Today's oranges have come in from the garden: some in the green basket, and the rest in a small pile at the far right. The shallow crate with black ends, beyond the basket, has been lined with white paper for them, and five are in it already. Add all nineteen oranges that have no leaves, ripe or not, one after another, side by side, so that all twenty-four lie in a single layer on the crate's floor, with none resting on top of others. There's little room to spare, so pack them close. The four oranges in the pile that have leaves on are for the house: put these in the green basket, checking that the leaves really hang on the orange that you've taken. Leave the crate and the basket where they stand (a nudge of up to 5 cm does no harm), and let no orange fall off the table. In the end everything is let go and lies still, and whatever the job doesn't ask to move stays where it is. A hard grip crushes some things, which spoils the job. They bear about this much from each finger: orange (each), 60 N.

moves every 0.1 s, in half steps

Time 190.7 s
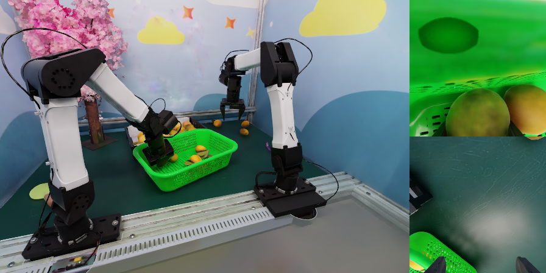C523 R533572467500599510599501489063 L455601417492586550582477552050

R548516572506480500500 L494466493502500501490
R542516567506482500500 L491438484502500501490
R539518562506484500500 L489412478502500499495
R527516549505486503500 L491412482504500499495
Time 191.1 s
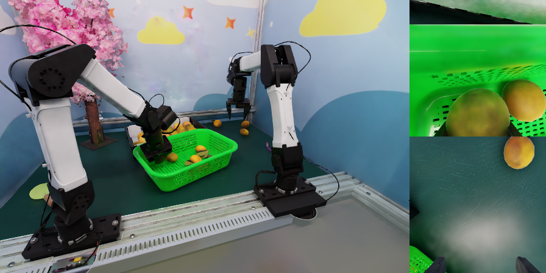C523 R540573476500599513600500495063 L454594415492586550582477552048

R521516544505488503500 L492410479499500498495
R521514544505488503500 L489418468492502500505
R522514546505490503500 L487418464490504501500
R524516545503492503500 L490408474487506498500
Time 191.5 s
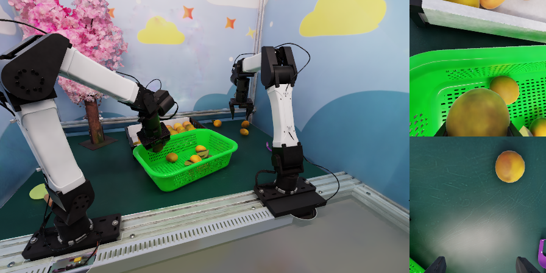C523 R544574480501599514600499499063 L453581414492586550582477552048

R524518545503492503500 L491406482484506496500
R520518542503492503500 L492414488482508497500
R520518542503492503500 L495430504480510497500
R523520543503492503500 L496448516477510498500
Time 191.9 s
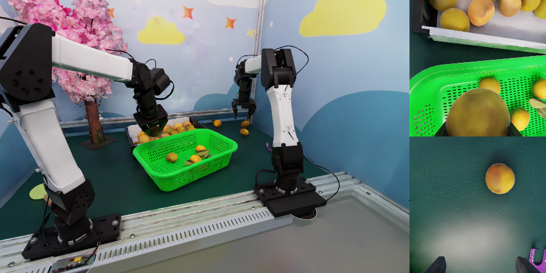C523 R548576484501599515600498502063 L452566418495588547583477551048

R526520547504492505500 L499470538472512498500
R525522545504492505500 L503482547472512498500
R522522541504492505500 L507492552474514495500
R517520539504492505500 L509496554476516495500
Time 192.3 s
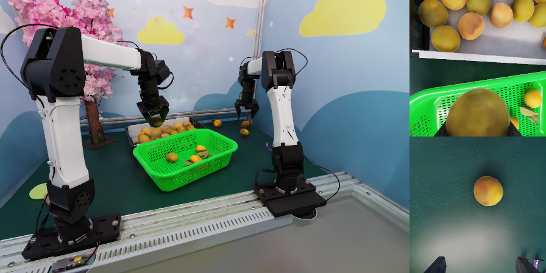C523 R553577489501599516600498504063 L451562430497592538584482551048

R515520537504492505500 L510504555477516494500
R514520535504494505500 L510512557477514494500
R512520534504496505500 L511524553477514494500
R509518531502496506500 L513530546479512493500
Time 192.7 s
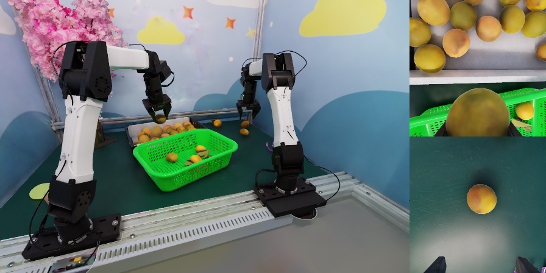C523 R556579492501599516600498505063 L452564444500595531586484549048

R505516526502496506500 L511526524481510493500
R502514522502496506500 L510524512484508494500
R503514518502496506500 L510520507488508493500
R503514518502498506500 L511520509490506495500
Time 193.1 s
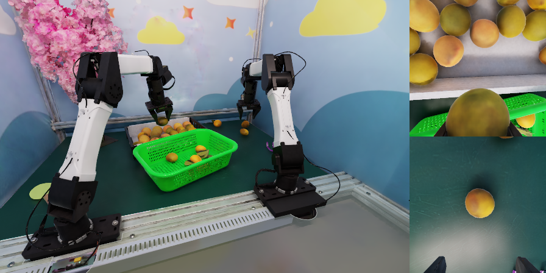C523 R556579493501599517600497507063 L452569450502597526587486547048

R503516518500498506500 L509522508490506495500
R501516518 L510520505490504495500
R501516516500498506500 L508510500493504496500
R500516513 L508508498494502495500
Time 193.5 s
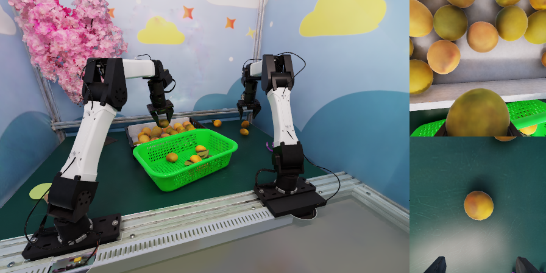C523 R557579494501598517600498507063 L453572452503597523588486546048

R501514512 L507508496494502495500
R501512512 L508510500494502495500
R500508508 L509514502494502495500
R498502507 L509514502494502495500
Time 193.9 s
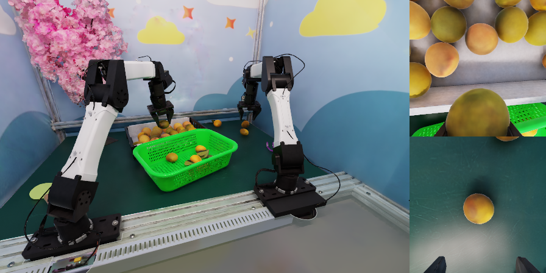C523 R557581495499599516600500507063 L453574453503597522588487546048

R497498505 L509510495494502495500
R499498504 L509502495496502495500
L508498493496502495500
L508498493496502495500
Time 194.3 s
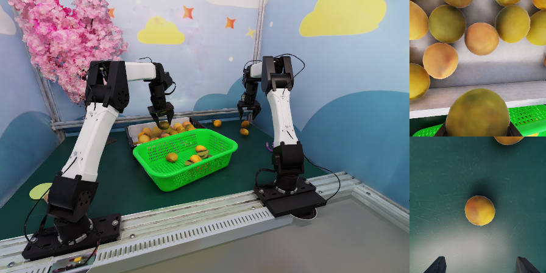C523 R557581495498599517600501508063 L453574454504598522588487545048

L508498493
L508500491
L506502492
L505502494
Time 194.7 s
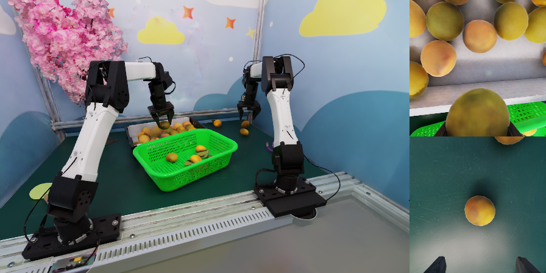C523 R557581496498599517600501508063 L453574453505598521588486545048

L503502497
hold
hold
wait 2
R500528506 L501524512498500501500
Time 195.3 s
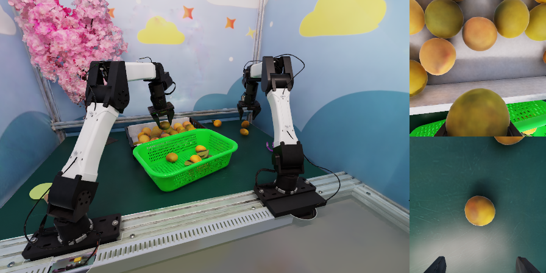C523 R557581496498599517600501508063 L454575453506598520588485545048

R498556515 L503552524494500502500
R497576518 L504576528490500503500
R498590513 L501592525488500503500
R500590513 L498574513492500502500
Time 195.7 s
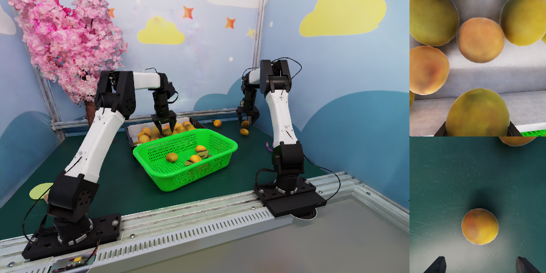C523 R557591498498599517600501508063 L454587456504599513588490546048

R498584515 L499548511499500502500
R498570515 L499540511
R499560511 L498552509
R500544506 L497558503
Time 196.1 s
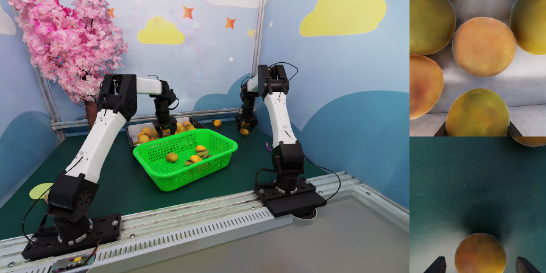C523 R556601501498598517600501508063 L454594457504599512588491546048

R499536502 L497552505
R499526498 L498536509
R500522494 L500528506
R501518489498500499495 L485516500
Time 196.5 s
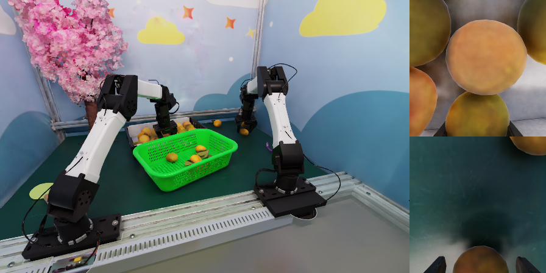C523 R556603503498598519600501508062 L454599458504599514588490545048

R500516487496500499495 L472510496
R500514485496500499490 L458504491
R500512487496500499490 L452498491
R500510487496500499490 L454498491
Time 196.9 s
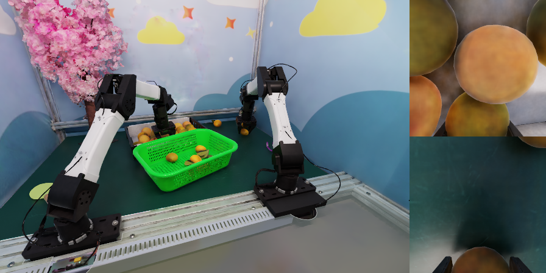C523 R556604502498598518600500508050 L453599458506599514589488544048

R500504492498500499490 L455500490
R500484494499500498490 L472504491498496507500
R500466494500500500490 L486504494498494507500
R501436489500500500490 L484504494498494507514
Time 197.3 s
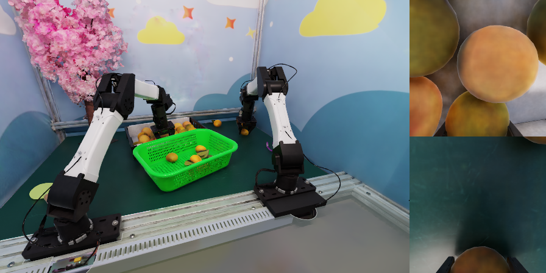C523 R556605501498598517600500508046 L452599458508599515589487543050

R500406487500500500495 L484504494498494507510
R499400490500500500495 L479504493498494507506
R472406489506498500495 L477506492496492509500
R446422480509496502505 L477504492496492509500
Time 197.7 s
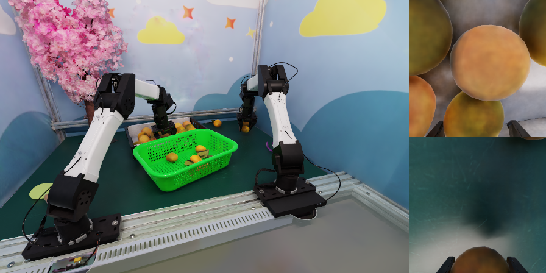C523 R556598499498599514600500508045 L453599458508598515589486543059

R425436470507492502500 L476490490496492507500
R410444464505490503500 L476476490496494507500
R413442467506492505500 L475446486498494507500
R424438468506494505500 L478420488500496506500
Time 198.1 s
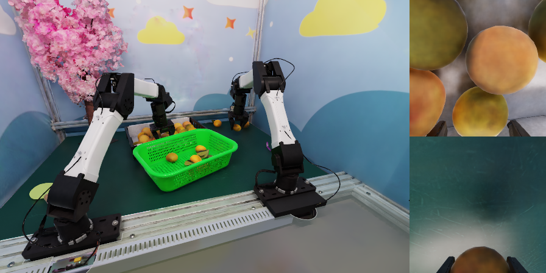C523 R542595494497599514599501515045 L451596457506599513589489545059

R452440477507498504500 L486428487
R457438479507498504500 L493412481507496504500
R456440477506498505500 L496404472510496505500
R454440478506496505500 L499392467514496506500
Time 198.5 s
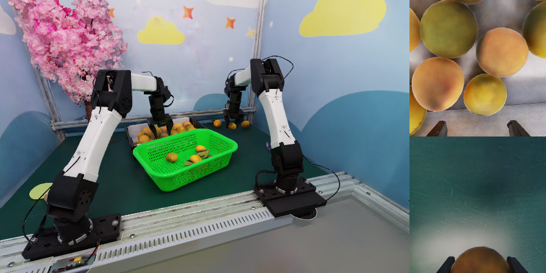C523 R535591491496599514598502518045 L449587456503599515588491546059

R440432472506492505500 L506390457521494507509
R431422470508490506500 L517402443523494508509
R423414470510490505500 L529426429526494509506
R419408471510488507500 L537440433532494509500
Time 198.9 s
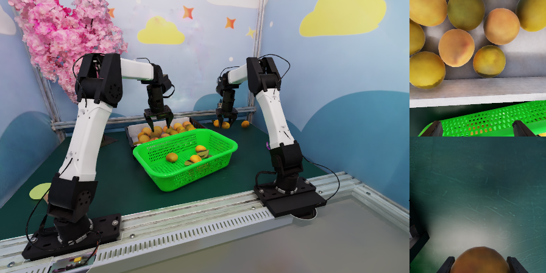C523 R524588486495599513597502525045 L451576445498598521588492546067

R419406473511490509500 L540458436536492508500
R423410470511490509500 L540468443540490507500
R423416466509490510500 L539478447542488507500
R421418465509490510500 L539486449543488504500
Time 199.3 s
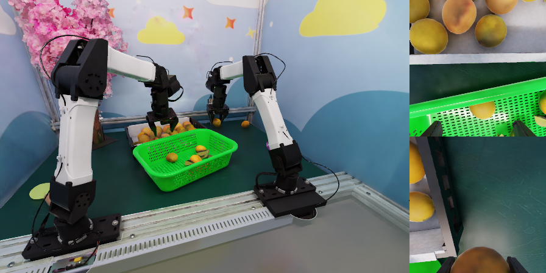C523 R512581481492599514594503533045 L457575431491594532589493545067

R417422464509490510500 L538492451543488504500
R417428464507490510500 L536496452542486502500
R416440462507490508500 L533500457540486501500
R418454461505492509500 L530502460537486500500
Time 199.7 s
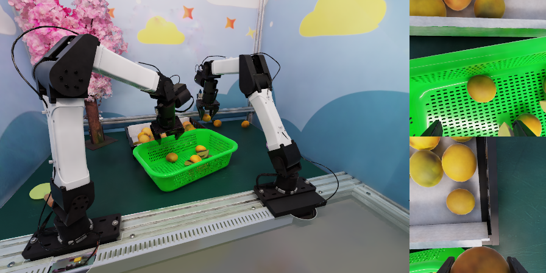C523 R498574476488598517591504540045 L463579420487589544589491545067

R420476463502492508500 L525502470533488499500
R428490467501494504500 L519498478530488497500
R443498477 L511492488526490497500
R454502484501500504500 L506488492522490496500
